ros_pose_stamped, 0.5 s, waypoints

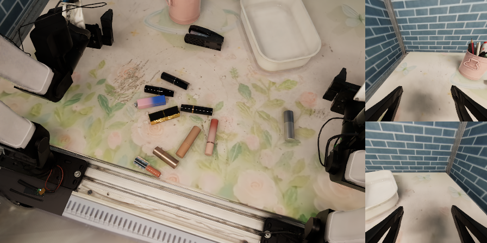R 367 -338 107, 97 -12 -19, -11 -99 7, 93. L 366 319 112, 98 12 -18, 12 -99 -3, 92. Camera -94 -62 694, 39 12 -91, 30 -96 0
right_pose: {position: {x: 0.3667, y: -0.3381, z: 0.1072}, orientation: {x: 0.770, y: -0.021, z: 0.635, w: 0.064}}
right_gripper: {position: 0.0926}
left_pose: {position: {x: 0.3660, y: 0.3194, z: 0.1122}, orientation: {x: -0.768, y: -0.036, z: -0.638, w: 0.050}}
left_gripper: {position: 0.0922}

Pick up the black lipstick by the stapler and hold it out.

left_pose: {position: {x: 0.3498, y: 0.2689, z: 0.1298}, orientation: {x: -0.818, y: 0.119, z: -0.561, w: 0.045}}
left_gripper: {position: 0.0751}
